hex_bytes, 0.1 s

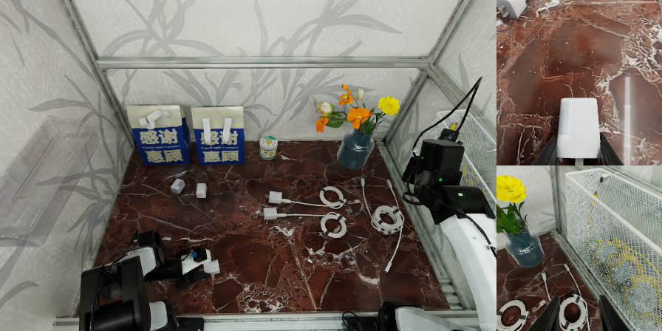R 483 546 444, 54 47 70, 82 -12 -56, 38. L -130 854 279, 78 60 19, 25 -1 -97, 35. Camera 875, 0 77 63, 100 -1 0

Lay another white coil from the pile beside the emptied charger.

7027A78CF8DC71674497E800800800800800800FFF
